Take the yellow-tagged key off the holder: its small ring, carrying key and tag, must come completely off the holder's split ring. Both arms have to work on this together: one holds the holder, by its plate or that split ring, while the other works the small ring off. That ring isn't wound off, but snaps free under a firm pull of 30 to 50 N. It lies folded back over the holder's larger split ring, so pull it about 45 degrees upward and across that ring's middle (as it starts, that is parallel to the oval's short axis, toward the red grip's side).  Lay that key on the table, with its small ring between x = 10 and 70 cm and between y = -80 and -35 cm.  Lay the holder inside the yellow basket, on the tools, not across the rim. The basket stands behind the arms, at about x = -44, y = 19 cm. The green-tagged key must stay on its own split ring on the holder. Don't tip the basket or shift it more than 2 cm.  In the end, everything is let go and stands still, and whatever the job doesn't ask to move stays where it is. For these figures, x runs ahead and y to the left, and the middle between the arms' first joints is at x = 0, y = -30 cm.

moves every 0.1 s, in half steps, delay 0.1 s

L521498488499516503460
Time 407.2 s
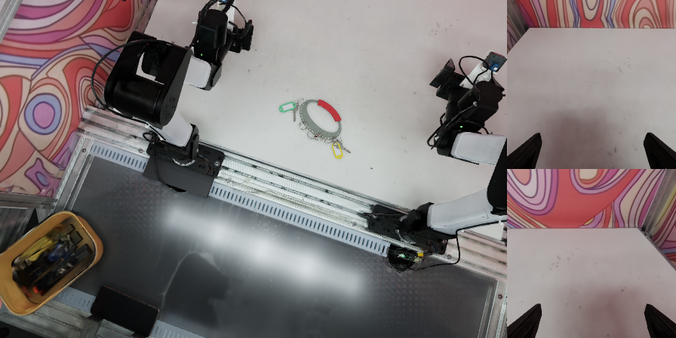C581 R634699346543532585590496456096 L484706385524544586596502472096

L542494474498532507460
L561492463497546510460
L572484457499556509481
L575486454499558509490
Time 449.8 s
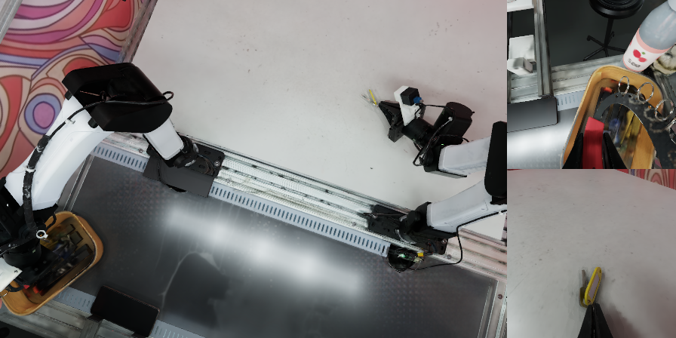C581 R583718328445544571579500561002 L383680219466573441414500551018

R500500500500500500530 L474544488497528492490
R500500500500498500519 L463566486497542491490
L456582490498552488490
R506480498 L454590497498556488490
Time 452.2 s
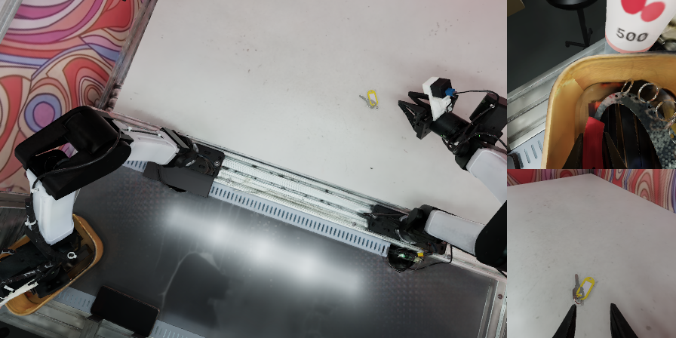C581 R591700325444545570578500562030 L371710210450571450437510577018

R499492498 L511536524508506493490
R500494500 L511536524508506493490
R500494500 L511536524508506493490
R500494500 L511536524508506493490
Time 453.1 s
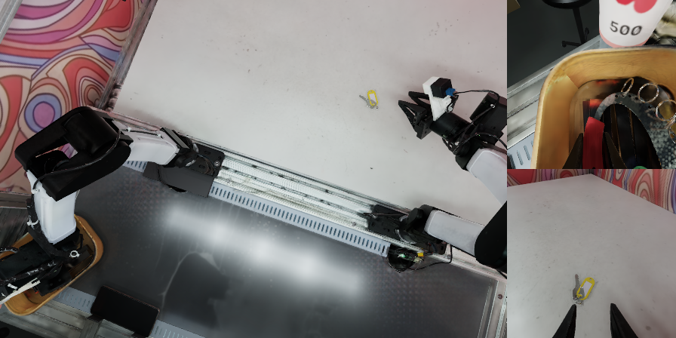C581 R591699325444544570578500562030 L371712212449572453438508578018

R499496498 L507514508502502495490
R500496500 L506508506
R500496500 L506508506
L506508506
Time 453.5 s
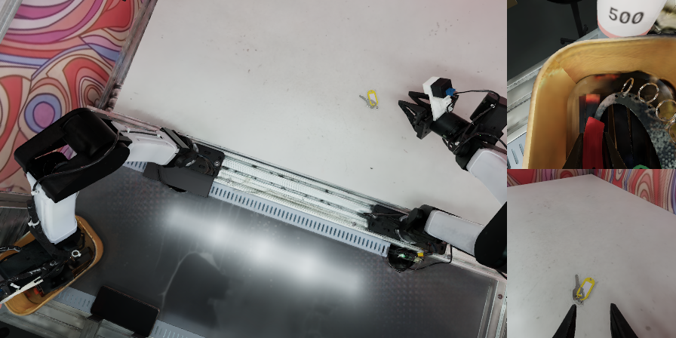C581 R591699325444544570578500562030 L371713212449573454439508579018

L506508506
L506508506
L506508506
L506506506
L506508506
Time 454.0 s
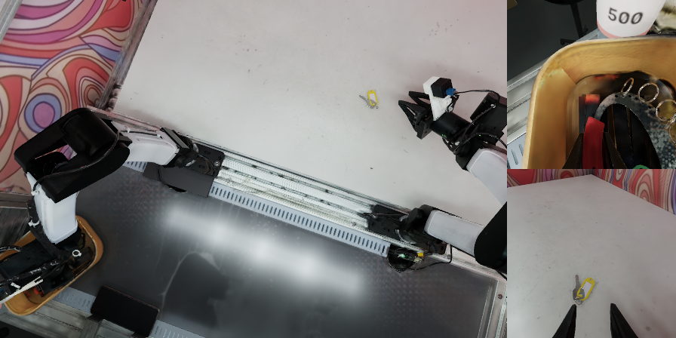C581 R591699325444544570578500562030 L371713212449572453439508579018

L506508506
L506506506
L506506506
L506508506
L506506506502500495515
L506506506502500495515
L506508506502500495513
hold
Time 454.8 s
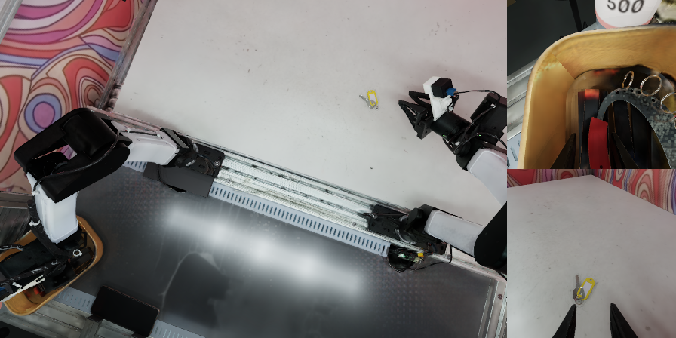C581 R591699325444544570578500562030 L372715213451574455440509580032

L497492497
L494492496
L494492496
L494492496
L496468499
L497444503
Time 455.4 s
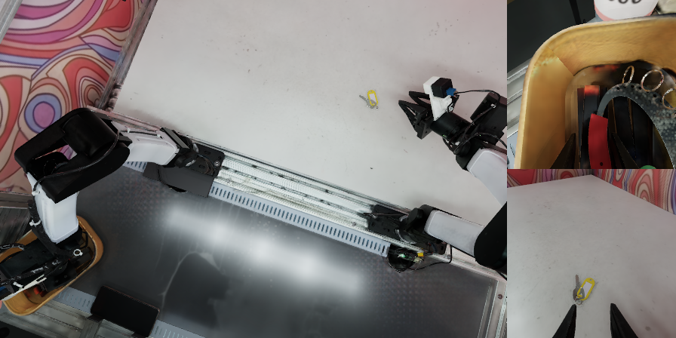C581 R591699325444544570578500562030 L373715214451575455441509580032

L499418509
L497392510498498507500
L497368514495498510500
L502364525495498510500
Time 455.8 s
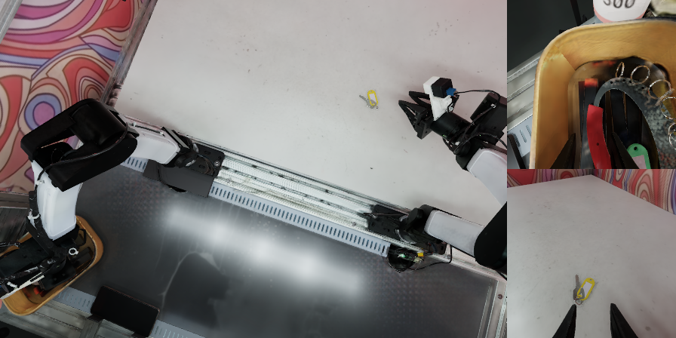C581 R591699325444544570578500562030 L375709216453577456441509580032

L512366538498496507500
L517368547499496504500
L510402535
L507438519499496504500
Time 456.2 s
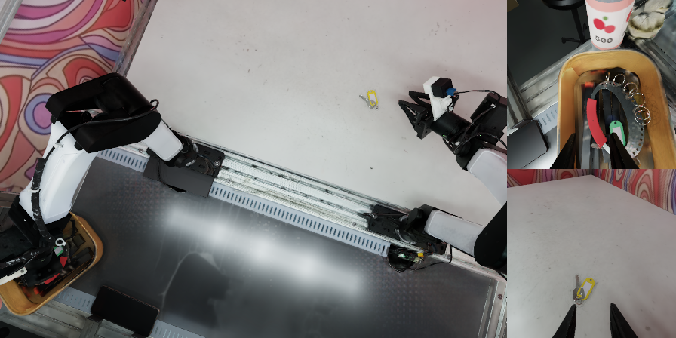C581 R591699325444544570578500562030 L377691221451575455441510580032

L503470508501496504500
L499478503501496504500
L494474500500496506500
L492470496498496507500
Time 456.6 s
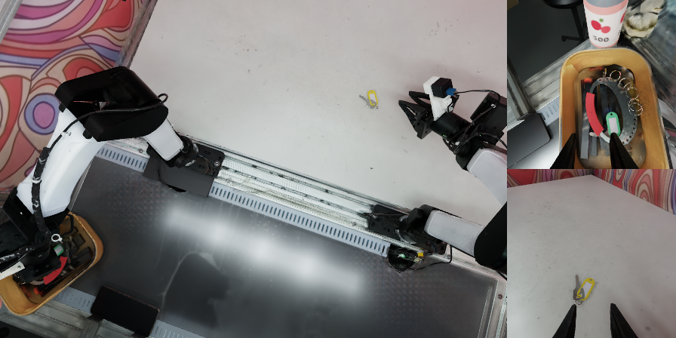C581 R591699325444544570578500562030 L378689223453576456441510580032

L490468495497496510500
L489466493497496510500
L489466493495496510500
L489466493495496510500
L489466493495496510500
L489466493495496510500
L489466493495496510500
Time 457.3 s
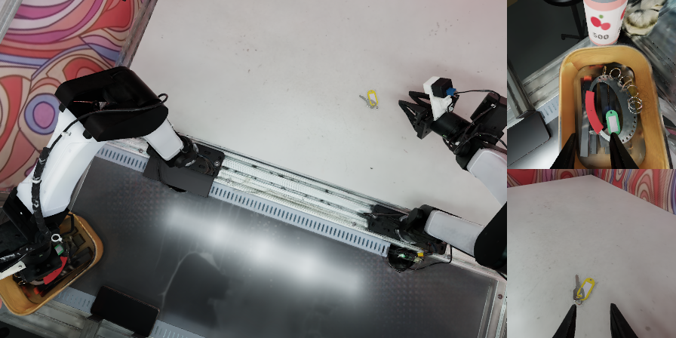C581 R591699325444544570578500562030 L379690223453577456441510580032

L489468493495496510500
L489468493494498508500
L490472495496498508500
L490480497498500505500
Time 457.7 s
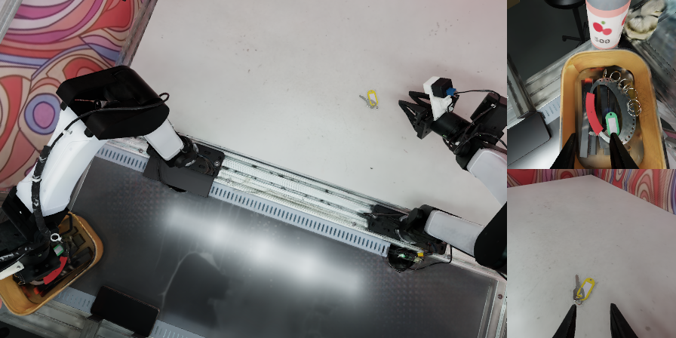C581 R591699325444544570578500562030 L378688223452576455440509579032

L493484498
L493486498
L494486500
L494486500
L494488500
L494488500
L494488500
L494488500
L496488499
L496488499
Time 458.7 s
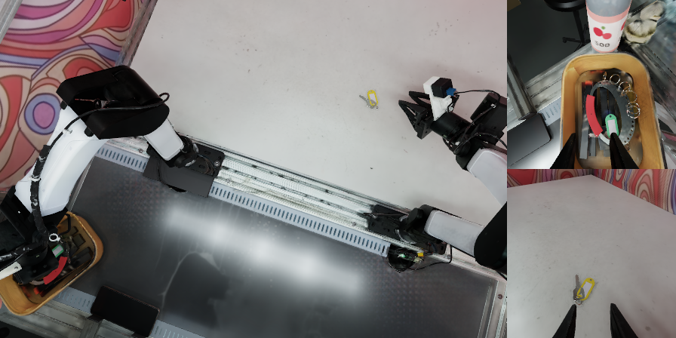C581 R591699325444544570578500562030 L378687223452575455439509579032

L497492499
L498494501
L498494501
L498494501
L498494501
L498494501
L498496501
L498496501
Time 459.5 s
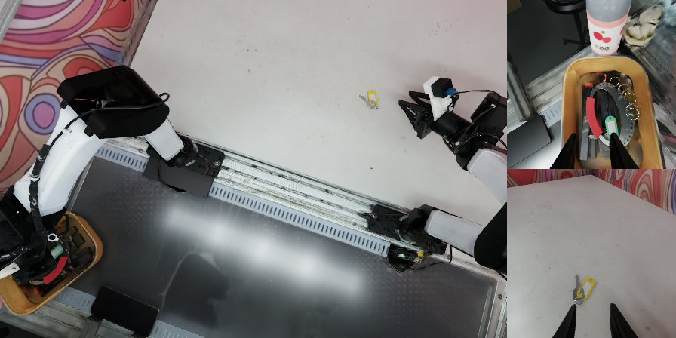C581 R591699325444544570578500562030 L377686222451574454439509579032

done
